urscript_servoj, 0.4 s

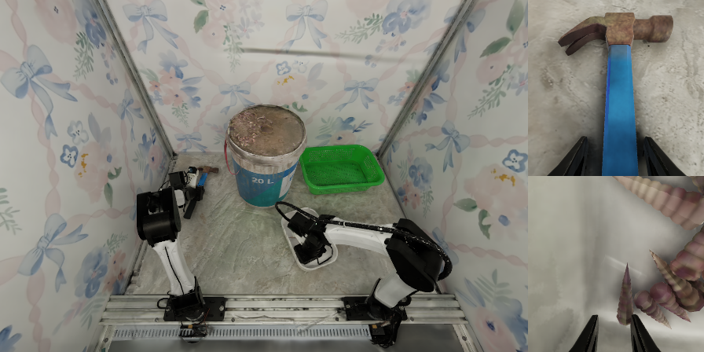R joints 50 95 53 -46 -6 24, 165 -86 28, -6 8 -99, 44 -89 -10, 29. L joints 16 119 66 5 17 18, 497 391 17, 69 -12 -72, -16 -99 1, 50. Camera -119 78 884, 63 -1 -78, 0 -100 1
servoj([0.8689, 1.6568, 0.9317, -0.8100, -0.0968, 0.4143]) # right
rq_move(175) # right
servoj([0.2717, 2.0788, 1.1528, 0.0880, 0.2897, 0.3070]) # left
rq_move(116) # left

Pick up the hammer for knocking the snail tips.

servoj([0.8587, 1.6279, 0.9404, -0.8514, -0.0947, 0.3934]) # right
rq_move(176) # right
servoj([0.2711, 2.0770, 1.1619, 0.0676, 0.2889, 0.3082]) # left
rq_move(231) # left
